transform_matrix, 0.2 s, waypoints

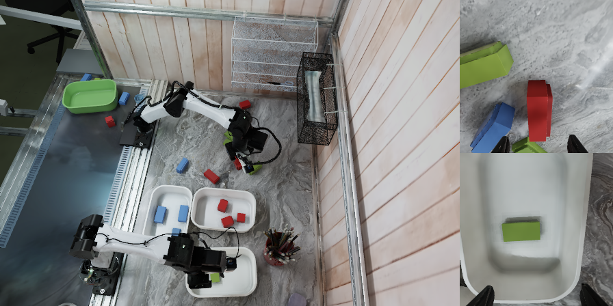R 363 -321 141, 22 -2 -98, 12 -99 4, 73. L 436 159 68, -2 1 -100, -89 -45 2, 49. Camera 451 -510 1233, -4 51 -86, 100 8 0
right matrix: 0.969 0.116 0.217 0.363 0.123 -0.992 -0.017 -0.321 0.213 0.043 -0.976 0.141; gripper: 0.073
left matrix: 0.446 -0.895 -0.023 0.436 -0.895 -0.446 0.009 0.159 -0.018 0.017 -1.000 0.068; gripper: 0.049

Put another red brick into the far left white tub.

right matrix: 0.969 0.117 0.217 0.363 0.123 -0.992 -0.015 -0.321 0.213 0.041 -0.976 0.141
left matrix: 0.453 -0.892 -0.011 0.439 -0.892 -0.453 0.014 0.155 -0.017 0.003 -1.000 0.062; gripper: 0.048
